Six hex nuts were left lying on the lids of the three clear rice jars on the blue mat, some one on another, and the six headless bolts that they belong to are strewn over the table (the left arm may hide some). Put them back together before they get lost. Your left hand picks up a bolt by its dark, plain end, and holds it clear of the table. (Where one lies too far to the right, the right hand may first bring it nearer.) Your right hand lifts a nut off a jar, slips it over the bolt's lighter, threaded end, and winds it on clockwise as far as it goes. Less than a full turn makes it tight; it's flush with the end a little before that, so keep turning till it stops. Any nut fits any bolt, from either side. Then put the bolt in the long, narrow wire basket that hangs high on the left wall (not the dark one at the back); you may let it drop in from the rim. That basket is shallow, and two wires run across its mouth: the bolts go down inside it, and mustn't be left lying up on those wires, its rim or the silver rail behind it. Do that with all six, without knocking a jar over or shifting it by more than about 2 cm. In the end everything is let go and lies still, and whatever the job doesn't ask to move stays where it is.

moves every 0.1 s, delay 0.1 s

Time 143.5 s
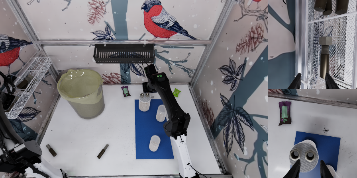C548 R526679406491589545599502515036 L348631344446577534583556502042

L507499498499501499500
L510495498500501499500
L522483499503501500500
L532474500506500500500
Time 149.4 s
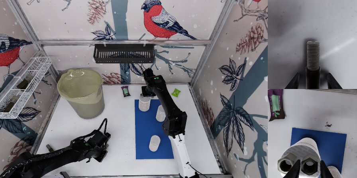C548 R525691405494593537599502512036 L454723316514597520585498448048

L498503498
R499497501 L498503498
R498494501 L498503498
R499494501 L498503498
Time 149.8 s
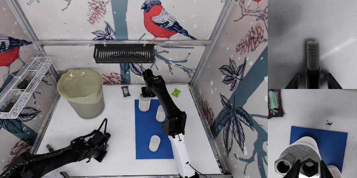C548 R525693405494593536599502512036 L454723316514597520585498448048

R499494502 L498503498
R499494501502500501464 L498503498498501502460
R499494501502500501464 L498503498498501502460
R499495501502500501474 L498503496498501501471
R500495501501500501475 L498503495497501501480
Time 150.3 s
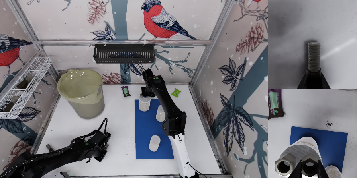C548 R525693405494593536599502512026 L454723316514597521585499448021

R500495501501500500475 L498503495497501501480
R500495501 L498503496497501501480
R500492500502500500490 L498499496500501500490
R501491498501500500490 L498495496502501498490
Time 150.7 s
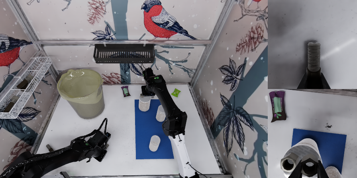C548 R525689406493592539599503512026 L454723316514597521585499448021

R500476493505496501490 L499483498506503494490
R498457489511491503490 L500472501510505491490
R492448472516477503490 L503455511516512490490
R483440465523464503490 L505445520519518490490
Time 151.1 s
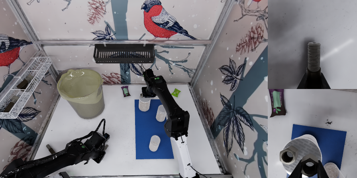C548 R526687399491592538598502518026 L454718315522594526583496444021

R475447455529449501490 L506440527519527495490
R467458451533439498490 L510434533520536499490
R465469447537434495490 L514430538523543501490
R463472445540431494490 L514430538525548503490
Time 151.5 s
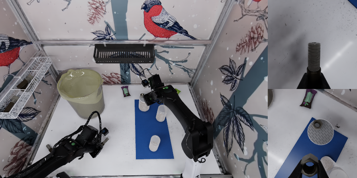C548 R520676378469583546577493564026 L455701324534588533566504425021

R462470448545432493490 L513433534527550505490
R460467449548433494490 L513433532529552505490
R457467454552435494490 L514432531533552505490
R455470457553437495490 L514431531535552505490
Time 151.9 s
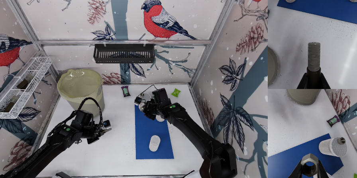C548 R510670359443568546523460589026 L458684336545582535526525407021

R454473461555439496490 L514437526535548505490
R454474461556441497490 L513442522533543504490
R455474459559444499490 L511453514527534502490
R456473457562446502490 L508461509521526501490
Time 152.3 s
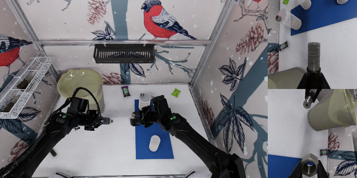C548 R496666346421551534475423558026 L461671345555576536487550414021

R458475462558452505490 L506470504515517499490
R459477469554457507490 L505476501511510498490
R462483483541469507490 L504479500508506497490
R463493494529479505490 L503479501507504496490
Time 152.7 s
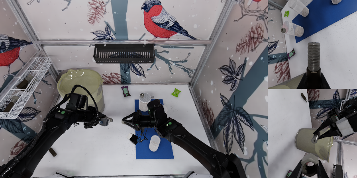C548 R484660335408535517465406500026 L461669345557574534476556421021

R472498503517488503490 L503479501506503496490
R479494507511493503490 L503479501506503496490
R488488507508497504490 L503481502506502496490
R492488505506498504490 L502485501505501497490
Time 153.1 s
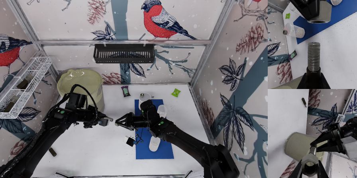C548 R477662335406533513466407487026 L462666346560572535475558423021

R495492503505498503490 L501490500503500498490
R496494503504498502490 L500492501503500499490
R496495503503498501490 L500495502
R496496503502498501490 L500498502
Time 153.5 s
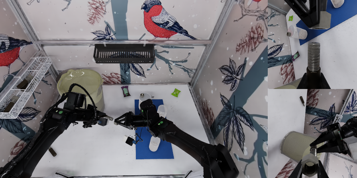C548 R477661335406531513467407485026 L462664345561571536475560424021

R497496502
R498498501
hold
hold
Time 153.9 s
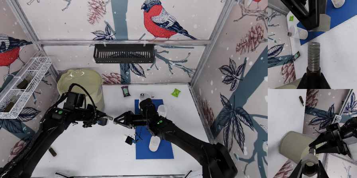C548 R476660336405530512468407483026 L462663346561570536475560424021

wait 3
L501501499
R501501501500502500490 L502501498499501500490
L504501496
R501501501 L506501495499503500490
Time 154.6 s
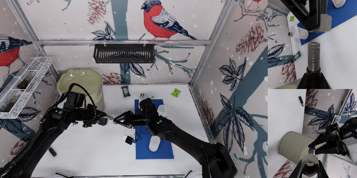C548 R475659336405530512469407482026 L462663346561570537475561425021

R501502501 L509502493499504500490
R502502501 L511501492499504500490
R501503500 L514502490499505500490
R501502500 L514501490499505500490
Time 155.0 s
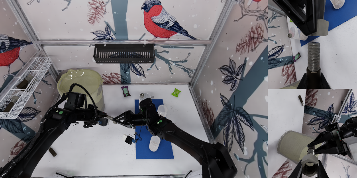C548 R475659336405530512468407483026 L464663345562570535473561425021

R501502499 L509501492499504500490
R501502498 L505501495
R499502499 L503502496
R497502499501499500490 L503502496
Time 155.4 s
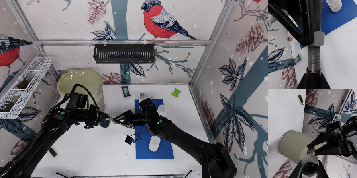C548 R475660336405530513468407483026 L466663344563570534472561426021

R497501499 L503502496
R497501499 L503502496
R498501499 L503502496
R498502500 L502502497
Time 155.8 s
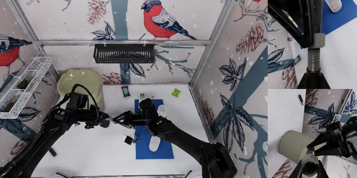C548 R475660336405530513468407483026 L467663343563570533471561426021

R498502500 L501502498
R498502500 L500502498
R498502500 L500502498
R498501500 L500502498
L500502499
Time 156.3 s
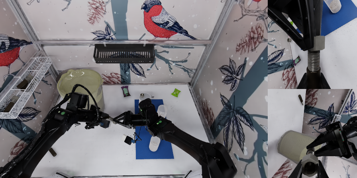C548 R475660336405530513468407482026 L467663343563570533471561426021

L500502499
hold
hold
hold
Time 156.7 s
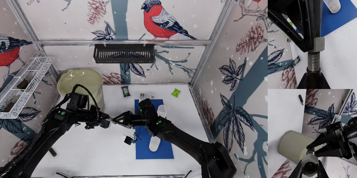C548 R475660336405530513468407482026 L467663343563570532471561426021

R500500500491502504490
R500500500483503509490
R500501499465507519490
R500500499451509527490
R499499499439510534490
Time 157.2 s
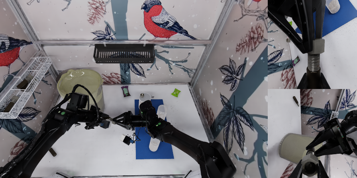C548 R474661336403519513481402505026 L467664342563571531470559425021

R499498500432511538490 L500498503
R500496502428512539490 L501497503
R500495501425513541490 L501496503
R500494501423514543490 L502496503
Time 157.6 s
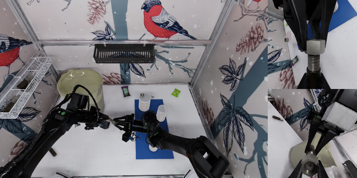C548 R473661336402495521517422560026 L466665342562572531470559425021

R500494502422514544490 L503496503
R500493502423513545490 L503496503
R501493501425513545490 L503496503
R501494501427513545490 L502496503
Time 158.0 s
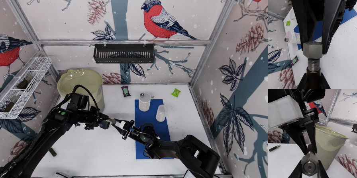C548 R473661337414483547549493587026 L466664342563572531470559425021

R501495501428514544490 L502496503
R502495501429514543490 L503497503
R501495501429513543490 L502497503
R501496500430513542490 L501498503
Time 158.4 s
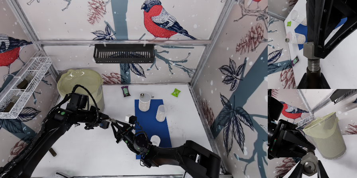C548 R473660337430491571549566557026 L467664342564570532470560426021

R500498499431513541490
R500499498441511536490
R501498498450510533490 L501499501
R502498498465508526490 L502498501
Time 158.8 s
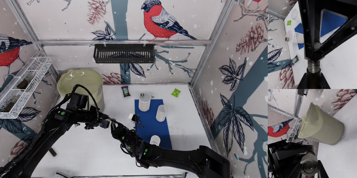C548 R473661337440513579531595508026 L466664342562571532472558424021

R503497498477505520490 L502497502503502500490
R503496499484504517490 L502496502504502500490
R502494499488503515490 L502495503504502500490
R502493499490503513490 L501494503504501499490
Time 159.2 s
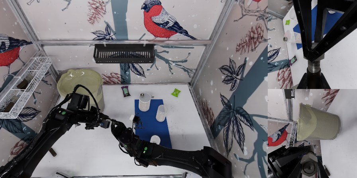C548 R473662337441519579524597495026 L466665342562572530471557423021

R501493499492502512490 L501494503504501499490
R501493499493502511490 L501494503504501499490
R501493499494502510490 L501494503504501499490
R501493499496501508490 L500495503504501499490
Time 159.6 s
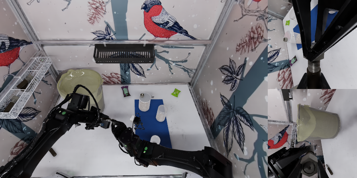C548 R473662337442520579519598489026 L467665342563572530471558424021

R500494499497500506490 L500495503
R499494499499500505490 L499496503
R498495499499499504490 L498497503
R498495500500499503490 L498497503
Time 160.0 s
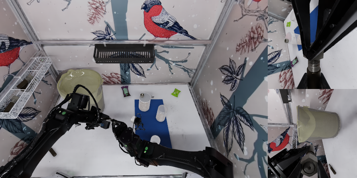C548 R474662337442520579516598486026 L467664342564571530470559425021

R498495500 L499497503
R498496500 L500498502
R498497500
R498497499 L499500502
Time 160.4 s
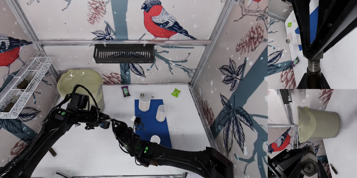C548 R474661337442520579514598486026 L467664342564570531470560426021

R498498499 L499501501
R498498499
R498499498
R498499498 L499502500
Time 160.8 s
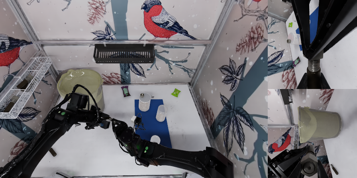C548 R474661337442519579514598486026 L467663342564570532470561427021

R498499498 L498503500
R498499498 L499502500
R498499498 L499502500
R498500498 L499503500
R498500498501499500516 L499503500
R498500498501499500516 L499502500
R498500498501499499515 L499503500
R506505504503503493500 L495511491492499503490
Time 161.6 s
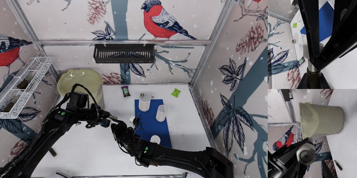C548 R470658335435516575507599485041 L469660346566565538472568432021

R510508509503506491500 L494516486489499504490
R510508509503506491500 L494517485488499504490
R514507506503506492500 L491517487489499504490
R516506503502505493500 L488516490489499504490
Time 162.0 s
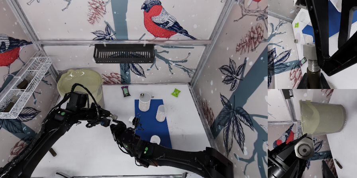C548 R471659335437517576510599486041 L468660345566566537472567431021

R523504504502504490500 L475509496490494504490
R531508508503504485500 L462503501491489504490
R537515527504505472500 L446490503491479505490
R541525544504505460500 L435479502491472506490
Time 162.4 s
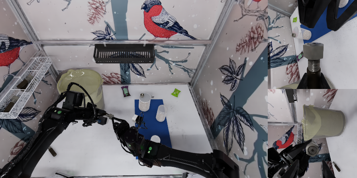C548 R479655337441518579516598490041 L459660349560569542478564426021

R539531560502503449500 L427470498491464506490
R536531566500498443500 L423466495490459506490
R533536567495493440500 L421469493489456505490
R534543565491489438500 L420473494488454503490
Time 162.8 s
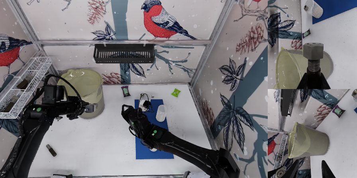C548 R492656361460536584557582491041 L436644353536569562505565424021

R535544563486484441500 L419477495487453502490
R536544561482481444500 L419481497487453501490
R536545559478478449500 L419483498488453500490
R536548556475476452500 L419482497490453499490
